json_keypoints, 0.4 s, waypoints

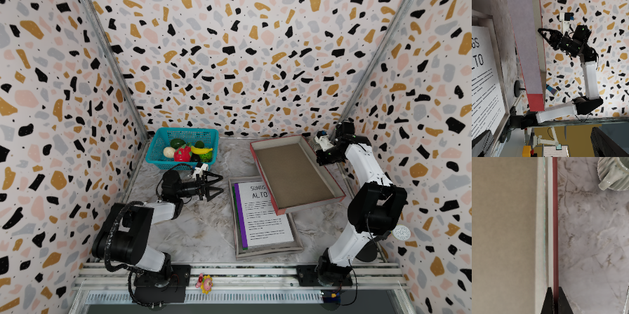R 430 -347 179, 44 10 -89, 22 -97 0, 5. L 281 98 203, 19 -98 0, 0 0 100, 89. Camera -136 54 862, 65 -2 -76, 0 -100 2
{"right": {"points": [378.1, -359.6, 286.5, 427.7, -335.4, 179.2, 433.1, -359.5, 179.1]}, "left": {"points": [258.4, 215.4, 203.2, 281.1, 97.6, 257.7, 280.9, 97.4, 149.1]}}

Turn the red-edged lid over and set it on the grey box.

{"right": {"points": [385.9, -293.4, 326.3, 441.4, -266.5, 222.9, 447.1, -285.7, 222.9]}, "left": {"points": [258.4, 215.4, 203.3, 281.1, 97.6, 257.5, 281.0, 97.4, 149.4]}}
